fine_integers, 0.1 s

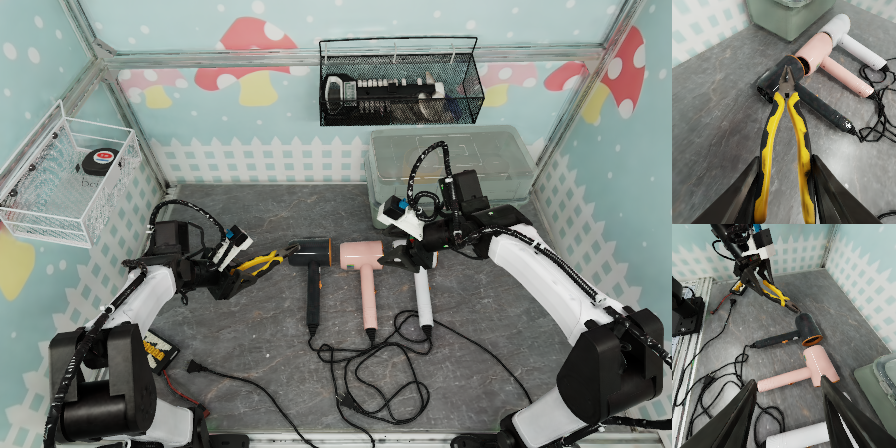R 334 -69 246, 19 79 -59, 97 -23 1, 60. L 342 240 134, 43 -60 -68, -78 -63 5, 50. Camera -121 32 893, 62 0 -78, 0 -100 0
33351,-6868,24608,-18688,-14944,-9600,5968,34226,24019,13404,23276,-10797,9855,5017

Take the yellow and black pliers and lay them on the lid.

32797,-5552,24812,-16806,-15902,-8737,5962,34014,20198,17149,21040,-12795,10125,796
